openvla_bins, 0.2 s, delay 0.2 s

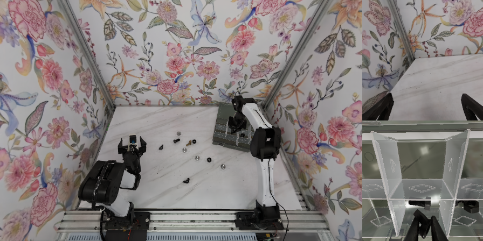R 329 64 1014, 1 62 78, 96 22 -19, 17. L -271 105 886, -29 -70 65, 94 -6 35, 95. Camera 890, 0 -64 -77

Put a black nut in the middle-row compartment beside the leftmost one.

128 131 130 127 127 128 0 128 128 128 128 128 128 255
